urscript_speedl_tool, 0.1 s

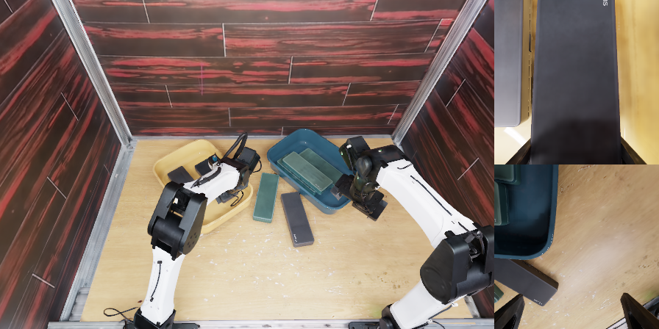R 309 725 433, 11 99 13, 73 0 -68, 92. L -82 841 571, -30 86 41, 80 -1 60, 68. Camera 896, 0 78 63, 100 0 0

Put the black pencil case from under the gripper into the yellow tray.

speedl(in_tool([0.000, 0.000, 0.000, 0.00, 0.00, 0.00]), a=5) # right
rq_move(7) # right
speedl(in_tool([-0.018, 0.001, 0.029, 0.02, 0.03, 0.00]), a=5) # left
rq_move(104) # left
